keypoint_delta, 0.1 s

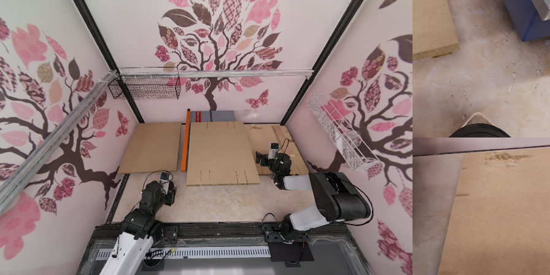R 354 708 460, -6 38 92, 100 8 3, 92. L -194 702 247, 18 67 72, 97 0 -24, 56. Camera 800, -1 77 64, 100 1 0

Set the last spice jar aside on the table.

R500500500 L500514497519509484483508497
